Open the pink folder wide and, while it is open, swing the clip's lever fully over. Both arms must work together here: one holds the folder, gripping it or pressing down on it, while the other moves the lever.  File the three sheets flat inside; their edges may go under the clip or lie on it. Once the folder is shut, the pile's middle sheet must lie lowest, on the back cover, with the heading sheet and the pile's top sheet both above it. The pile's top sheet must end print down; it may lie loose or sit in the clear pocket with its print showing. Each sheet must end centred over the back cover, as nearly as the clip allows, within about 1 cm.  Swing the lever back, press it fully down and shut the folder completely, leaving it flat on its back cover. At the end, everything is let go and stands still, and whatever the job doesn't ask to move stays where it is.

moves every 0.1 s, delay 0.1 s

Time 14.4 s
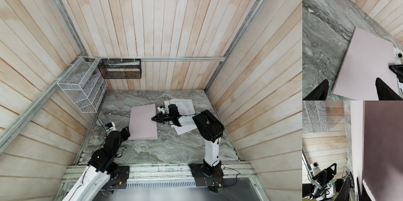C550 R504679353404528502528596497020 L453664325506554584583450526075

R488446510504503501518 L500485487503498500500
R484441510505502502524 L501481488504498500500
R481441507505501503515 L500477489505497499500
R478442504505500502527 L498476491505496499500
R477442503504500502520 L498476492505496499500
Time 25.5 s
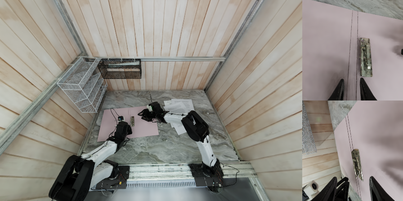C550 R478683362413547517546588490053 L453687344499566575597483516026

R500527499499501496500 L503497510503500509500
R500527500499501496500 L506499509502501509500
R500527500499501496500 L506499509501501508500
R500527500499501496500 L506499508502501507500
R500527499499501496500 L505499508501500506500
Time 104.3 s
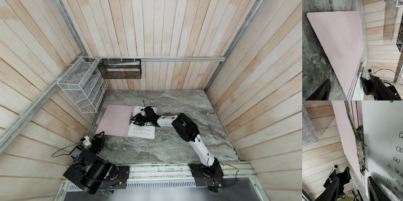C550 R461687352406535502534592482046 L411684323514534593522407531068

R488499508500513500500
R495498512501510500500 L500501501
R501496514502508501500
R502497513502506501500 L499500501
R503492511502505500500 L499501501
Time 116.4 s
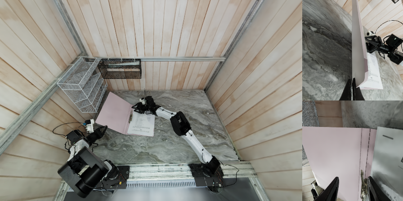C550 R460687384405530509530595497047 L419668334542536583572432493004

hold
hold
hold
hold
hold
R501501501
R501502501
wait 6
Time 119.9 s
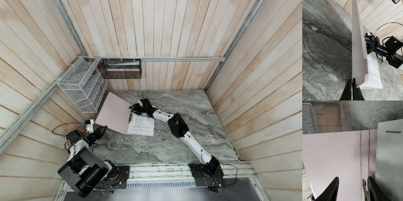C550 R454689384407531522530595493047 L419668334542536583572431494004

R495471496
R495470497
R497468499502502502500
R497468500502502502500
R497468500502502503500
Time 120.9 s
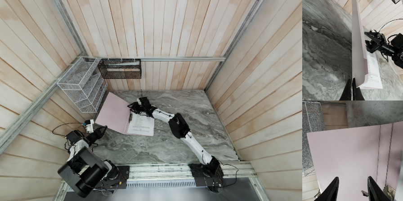C550 R452678382407529524528596494047 L419668334542536583572431494004

R498504474499498498500
R499509476499498499500
R499510478
R499508478501498501500
R499507479
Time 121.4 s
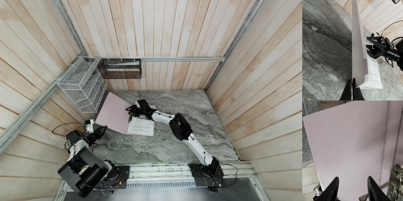C550 R451679371407532520531595493047 L419668334542536583572431494004

R498506479502498502500
R498508480502498502500
R498511481502498502500
R500508488
R501508489
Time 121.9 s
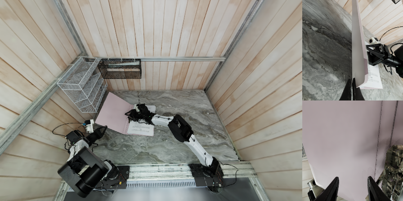C550 R450683363407532517531595494047 L419668334542536583572431494004

R502506490501499502500
R502507490
R502505492
R502505494
R502506495
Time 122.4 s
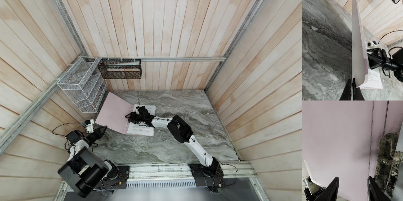C550 R450686359406531516531595494047 L419668334542536583572431494004

R503507495
R503509495
R503511494
R502509496
R502509497
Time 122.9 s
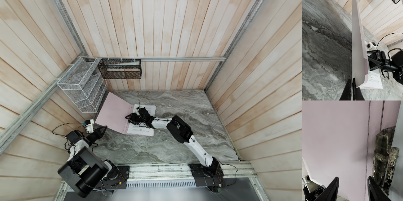C550 R450687358406530516530595495047 L419668334542536583572431494004

R503508498
R503509498
R503509498
R503509498
R503508498
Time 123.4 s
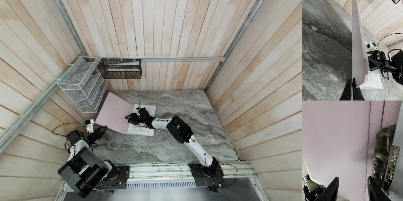C550 R450687357406529516529596496047 L419668334542536583572431494004

R502507499
R501506499
R501506499
R501506499
R501506499
R501506499
R501506499
R501506499
R501506499
R501506499
R501506499
R501505500
R501505499
R501505499
R502495499
R504485499
R505475499
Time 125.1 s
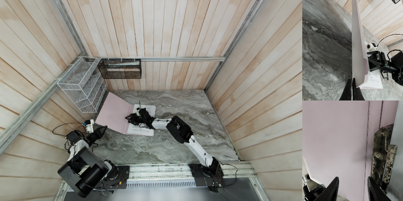C550 R450687357406529516529596496047 L419668334542536583572431493004

R505466500
R509454505501499501511
R514442510503498504511
R515439512504498505506
R518435516505498506509 L503497500501500506497
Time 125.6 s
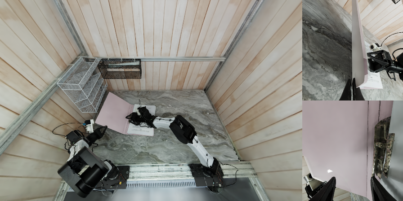C550 R454682356407535515534594491057 L419668334542536583572431493004

R520436516505498506509 L505494500501499512497
R517443512505497506505 L506493499502499515497
R515441510505496505509 L510491499502499517497
R513438508506495505509 L512490499501498518497
R511440507506495505505 L511491499501498517497
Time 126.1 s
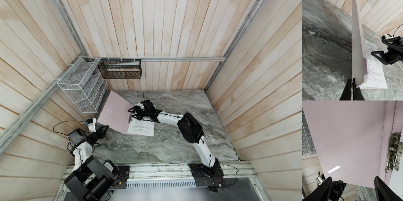C550 R460669361407534516533594490071 L423665334538539584581442490004

R507428509507496507508 L513492498501497517497
R504419509508496508508 L513492498500496517497
R501428507508496508505 L508495499500496512497
R502434505508496508500 L504497499499496509497
R500435504508496507509 L506497499499495509497
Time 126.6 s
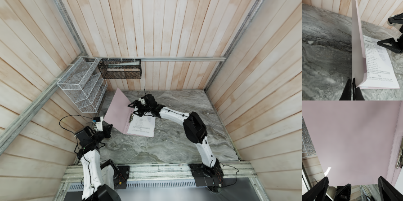C550 R462656363407534514533594490082 L432660333529544585592464487004

R498430505507496507508 L513494498500495514497
R497426505508496508500 L514495497500495514497
R499440503508497507500 L515497496500494515497
R502463501506497505500 L517495497500493516497
R503475501504497503500 L521496497501493519497
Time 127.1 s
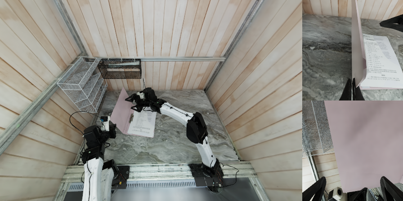C550 R461642364406531514530595492089 L440657333520547586598485485004

R502473501505497504500 L519498497501492519497
R501470502506497506500 L516500497502490518497
R501468503507498506500 L515501497502489518497
R501471503507498506500 L511502497502488511517
R501477503506499505500 L507502499501488505517
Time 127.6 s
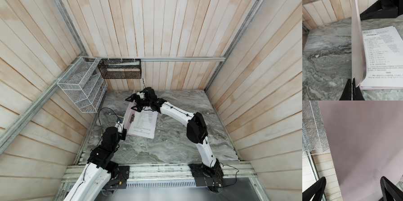C550 R461640364406531512530595492089 L455657331507549587596519481005

R501483501504499504500 L505501501501489500533
R500487500503500503500 L506495503503490496521
R500488499503500503500 L506487494504492494514
R500489499502500502500 L504482488504493492500
R500491499 L501478484504494491500
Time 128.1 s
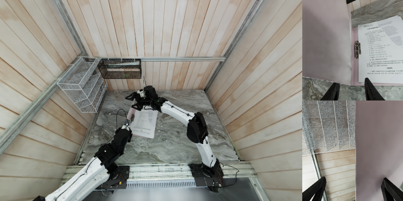C550 R461637365405528512528596496089 L459661328498551586594530485041

R500497499 L499477490504494489500
L498475492504494489500
R499504500 L499477493503494489500
R499505500 L501476493503495489500
R499505500 L501476494503495489500
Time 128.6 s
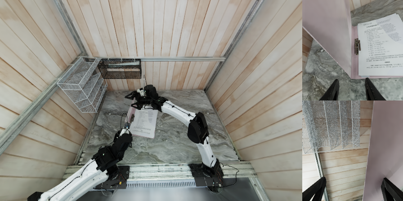C550 R461634364404526513526597497089 L459659323496551586594531486042

R500505500 L500478494503495489500
R500505500 L501479494503495489500
R500505500 L501479493503495489500
R500505500 L500480496503495488500
R500505500 L499481498503495488500
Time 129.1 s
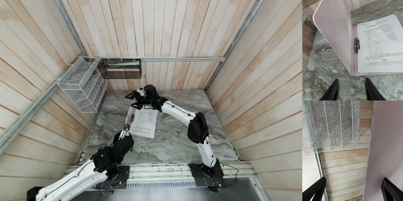C550 R461634364404526513526597497089 L460657320496550586594531486042

R500505500 L499483500503495489500
R500505500 L500483501503496489500
R500504500 L502483502503496489500
R500504501 L502483502503496488500
R500504501 L502485502503497490500
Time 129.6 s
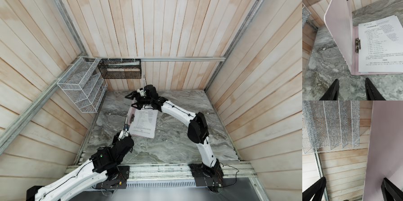C550 R461635364404527513526596497089 L459655319495550587595529488042

R500503501 L501492501502498493500
R499503500 L501498500500499496500
R499502500
R500502501
R500502501
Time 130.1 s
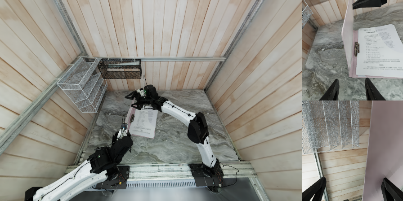C550 R461635364404527513527596497089 L459652319497548588597522491042

R500502501
R499502500
R500502501
R500502501
R500502501
R499502500
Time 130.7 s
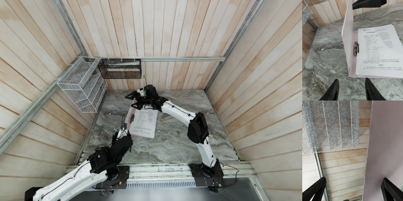C550 R461635364404527513527596497089 L459652319497548588597521491042

R514505499500503500500 L498497499500501501520
R529508497500506500500 L495493498500501501520
R537508495499508500500 L494491497500500501511
R542496498502507502500 L493489496500501501516
R543485501505505505500 L492490495500501501516
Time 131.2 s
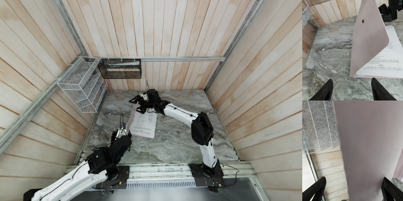C550 R469644362407533514532594491089 L458650319498548587597521491065

R539485500506502506500 L492491495500501501509
R538494498506501505500 L491491495500501502517
R537502494505499505500 L491491495500501502517
R534504491505497504500 L492492495500501502509
R531507491506497504500 L495495496
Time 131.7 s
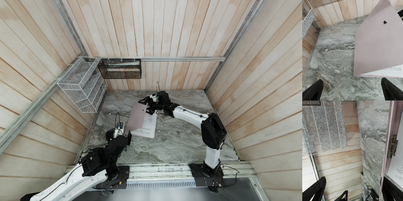C550 R485647362408532520531594488089 L456645318498548588598520492093

R529509492507496505500 L497498497
R525509491507496505500 L498501498
R523514492506496505500 L499500498
R522516492507497505500
R520515492507497505500
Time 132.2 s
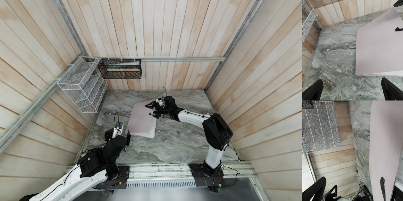C550 R496659361408532520531594488089 L455645317497548587597522491093

R517518493507497505500
R515522495507496505500
R512525495506496504500
R511537496504497502500
R509544495503497501500
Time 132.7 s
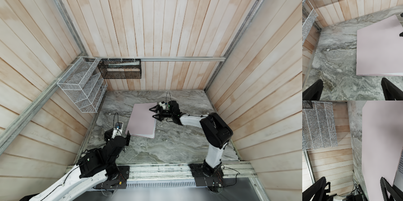C550 R503668360406529521528596492089 L454645317497548587597522491093

R508542495502497501500
R511529494503496502500
R514514494503495502500
R516505493503494502500
R517504492503494502500
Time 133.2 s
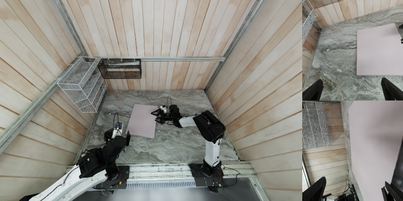C550 R506679360406529520528596492089 L454645317498548588597522491093

R518507489501493501500
R518507487501493501500
R518506487501493501500
R518507486500493500500
R519492485499494500500
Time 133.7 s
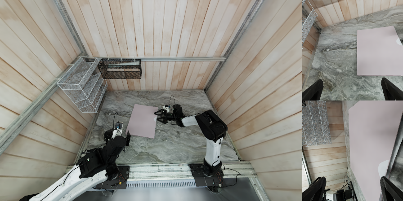C550 R513680360405527517527596496089 L454645317498548588597522491093

R519479485499495500500
R517470485499495501500
R512475486500495501500
R510484486498496500500
R509490486496496499500
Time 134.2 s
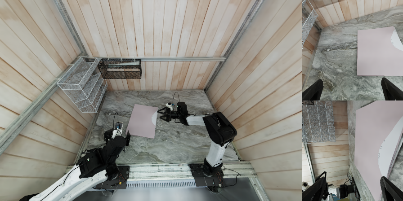C550 R518672359405526515526596499089 L454645317497548588597522491093

R510488488497497500500
R510485490498497500500
R508486491499497501500
R506488491499497501500
R505488492499497501500
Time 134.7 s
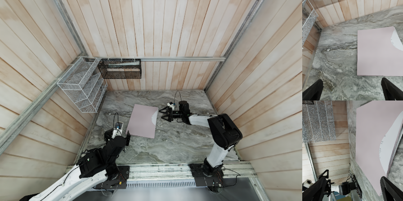C550 R521668358405528514528596496089 L454645317497548588597522491093

R505486493
R506485493
R504486494501497501500
R503489494501497501500
R502492494501497501500
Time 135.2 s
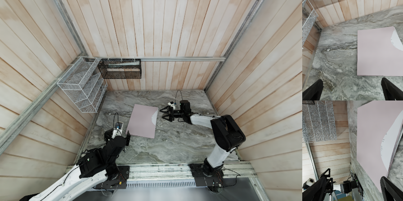C550 R522666357405528514528596495089 L454645317497548588597522491093

R502493494
R502492495501498502500
R502492495501498502500
R501493496
R501497496
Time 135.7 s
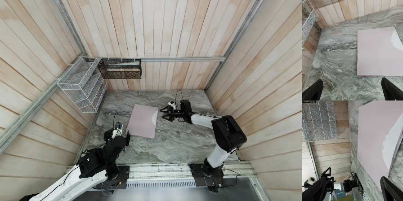C550 R523664357405528513527596497089 L454645317497548588597522491093

R500501497
R501503498
R501503499
R501503499
R500503499
R500503499
R500503499
R500503499
R500502499
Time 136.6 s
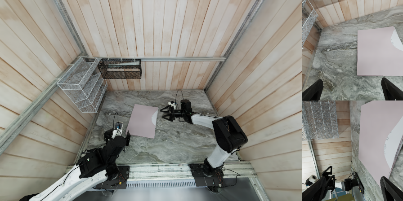C550 R523663356404527512526596497089 L454645317497548588597522491093

hold
hold
hold
hold
hold
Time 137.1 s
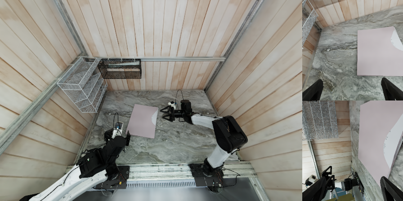C550 R523664356404527512527596497089 L454645317497548588597522491093

hold
hold
hold
hold
hold
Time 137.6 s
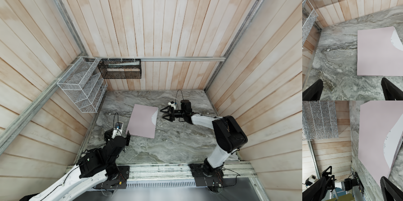C550 R523664356404527512527596497089 L454645317497548588597522491093

hold
hold
hold
hold
hold
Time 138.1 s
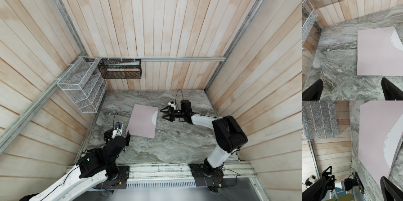C550 R523664356404527512527596497089 L454645317497548588597522491093

done
